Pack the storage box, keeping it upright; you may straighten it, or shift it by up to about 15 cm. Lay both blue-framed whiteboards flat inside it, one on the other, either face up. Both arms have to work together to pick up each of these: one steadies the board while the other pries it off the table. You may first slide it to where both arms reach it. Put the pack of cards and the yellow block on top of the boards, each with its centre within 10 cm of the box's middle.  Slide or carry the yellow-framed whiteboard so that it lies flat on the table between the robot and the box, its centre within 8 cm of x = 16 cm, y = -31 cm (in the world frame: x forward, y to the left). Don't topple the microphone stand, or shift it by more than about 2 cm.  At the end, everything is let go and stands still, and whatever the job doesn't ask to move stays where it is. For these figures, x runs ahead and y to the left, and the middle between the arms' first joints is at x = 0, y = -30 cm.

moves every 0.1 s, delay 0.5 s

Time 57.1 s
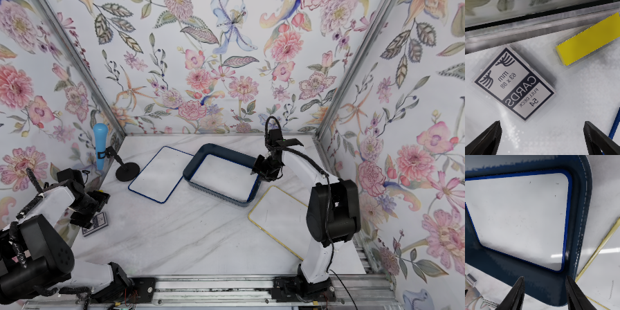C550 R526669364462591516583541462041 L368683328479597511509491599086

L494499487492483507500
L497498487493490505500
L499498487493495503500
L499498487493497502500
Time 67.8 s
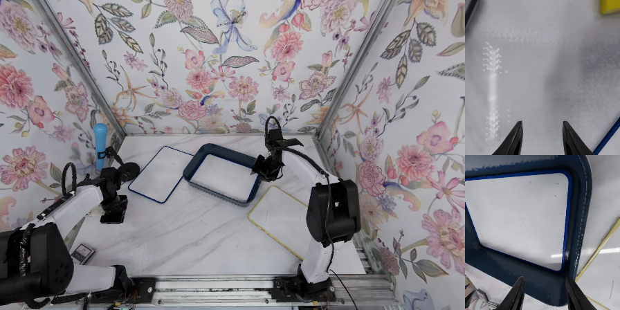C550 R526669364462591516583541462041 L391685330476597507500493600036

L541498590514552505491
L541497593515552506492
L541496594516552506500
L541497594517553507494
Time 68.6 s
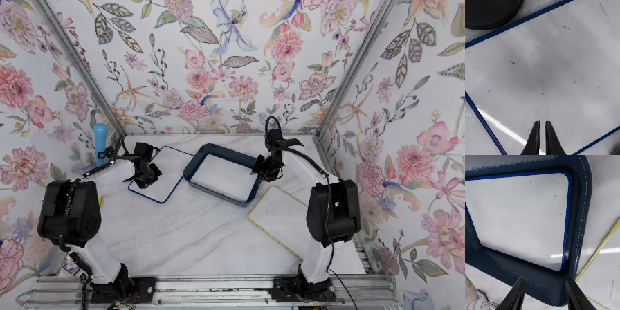C550 R526669364462591516583541462041 L412687377491592538582485556004

L537497583519546508500
L530501563515537506500
L523506546511530505500
L516513522506520502500
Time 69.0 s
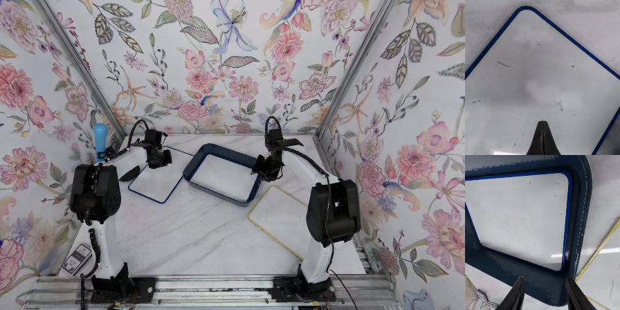C550 R526669364462591516583541462041 L421688405504586550599490511000

L512516511504514500500
L510519504502509499500
L509521505503507498500
L508523505503506498500
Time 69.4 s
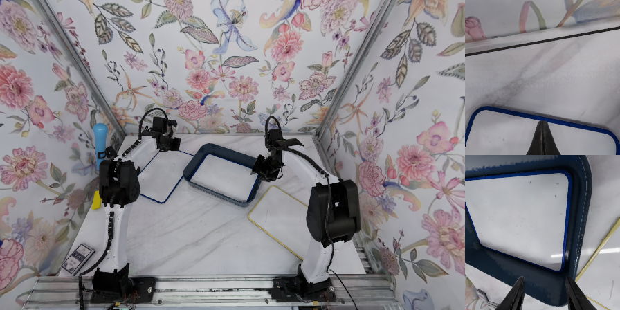C550 R526669364462591516583541462041 L429686428517579559597499474000

L507523507504505497500
L508518509505505497500
L508515511506504496500
L508513511506504497500
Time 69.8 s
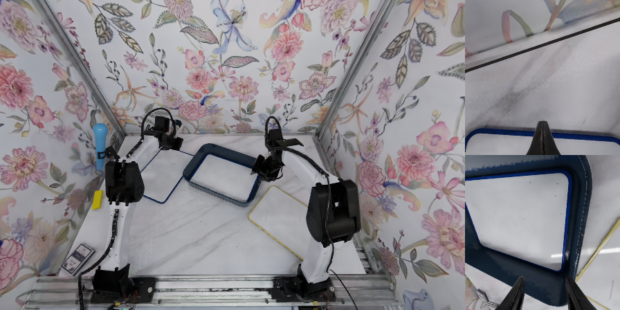C550 R526669364462591516583541462041 L430689428519580557594501467000

L508513510506504497500
L508510510505504497500
L507508510505504497500
L507507510505504497500
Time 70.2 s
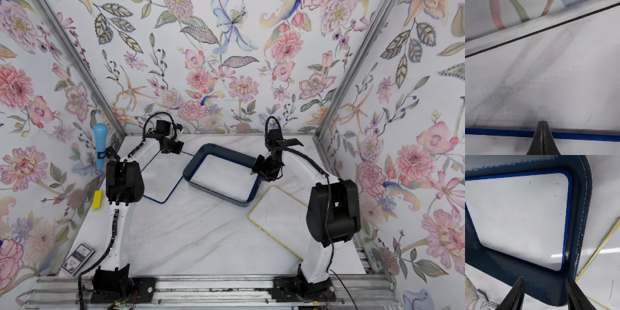C550 R526669364462591516583541462041 L430694427519581556594501466000

L507507510505504497500
L508507510505504497500
L507507508504504497500
L505505506503503498500
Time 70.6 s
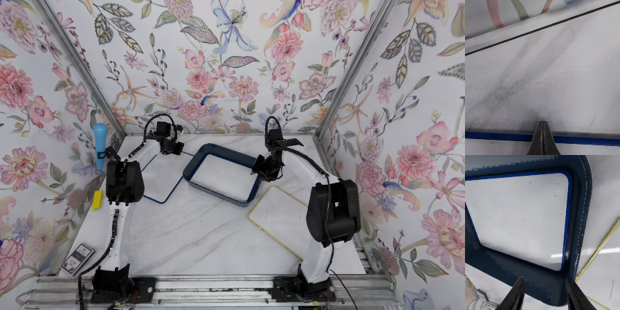C550 R526669364462591516583541462041 L430695427519580556594501466000

L503503503
L501503501
L500503500
L499503499
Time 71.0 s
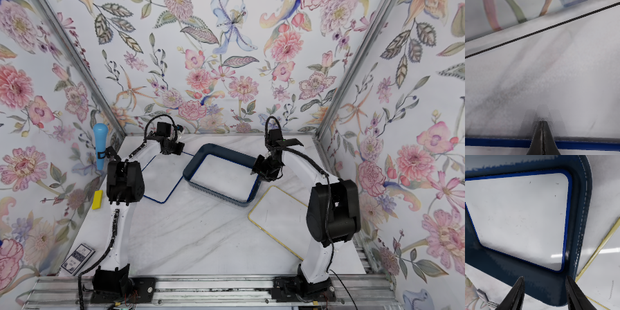C550 R526669364462591516583541462041 L432696429522578558593501464000

L499503499
L499503498
L499503498
L499503498
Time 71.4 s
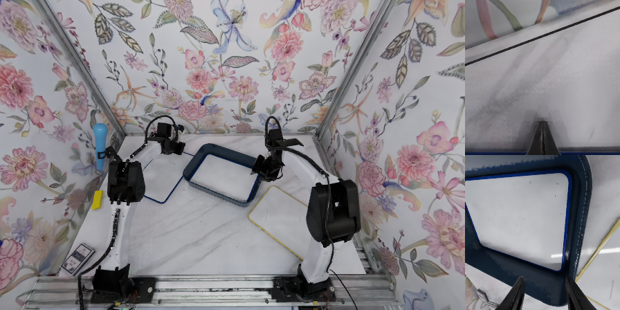C550 R526669364462591516583541462041 L433696430524576560592501462000

L499503498
L499503498
L499503498
L498504497
L498505495
L496507491
L494509487
L492511481
L491513478496499501500
L488513471493499502500
L485513465490499502500
L482512459487499503500
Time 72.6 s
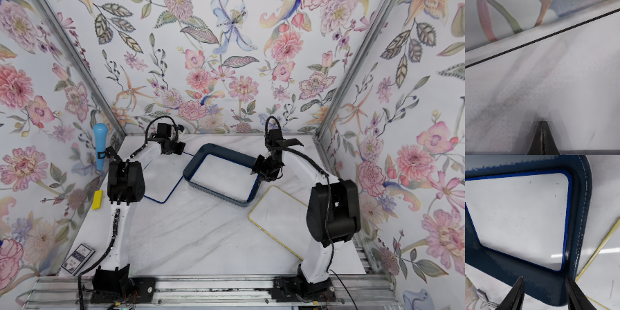C550 R526669364462591516583541462041 L433696430525574562592501462000

L480512455485498504500
L480511452483498505500
L479511450482498506500
L479511448481498506500
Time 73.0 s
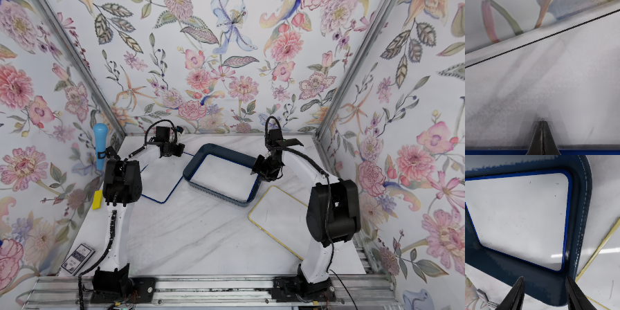C550 R526669364462591516583541462041 L432696428526572565592502461000

L478511447481498507500
L477510445481498507500
L476510445481498507500
L476510444481498507500
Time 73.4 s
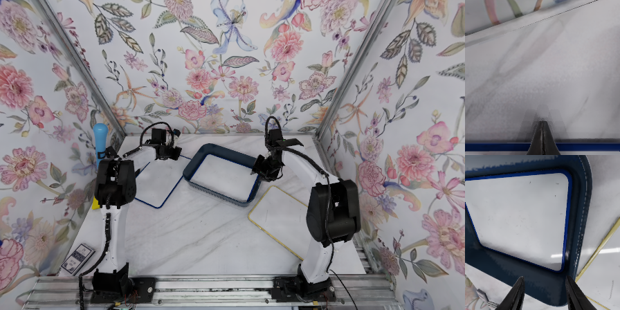C550 R526669364462591516583541462041 L429696420525576560592501461000

L476509444481498507500
L477508444483498506500
L477507444485498506500
L478504446489498505500
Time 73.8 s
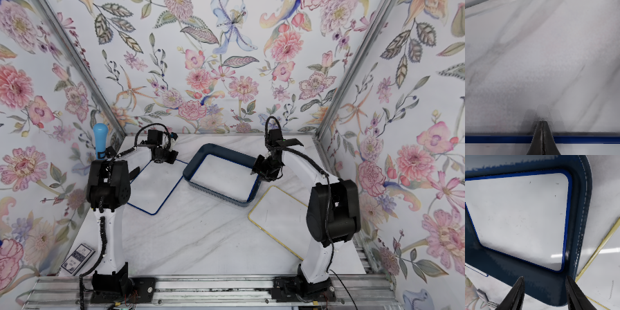C550 R526669364462591516583541462041 L425695411522582553592501460000

L479504447490498504500
L479504450492499503500
L480504453493499503500
L481503455494499503500
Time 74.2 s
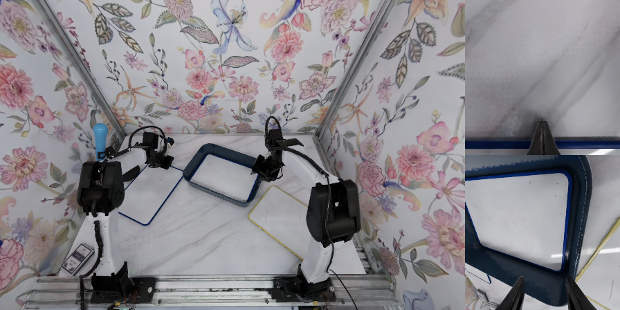C550 R526669364462591516583541462041 L420696400519587545592500461000

L483503457494499503500
L487502464494499502500
L490500471494499502500
L495498483494499502500
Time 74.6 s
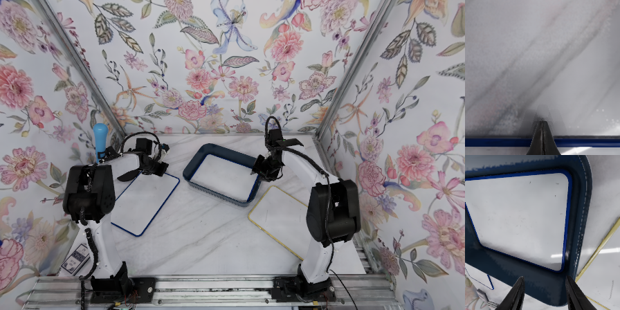C550 R526669364462591516583541462041 L416696389518589543592500461000

L498495490494499502500
L499495492494499502500
L500494495496499502500
L499495497498499502500
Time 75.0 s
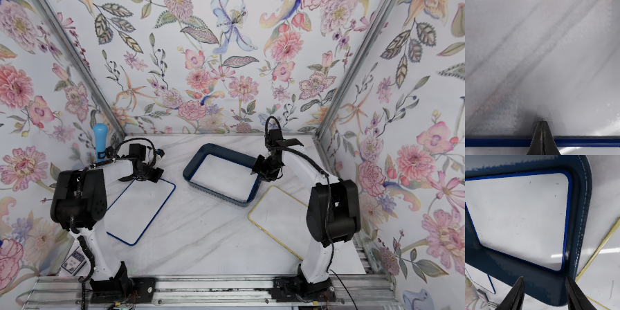C550 R526669364462591516583541462041 L413696383518589542592500461000

L498494497
L498494498
L498494498
L498494498
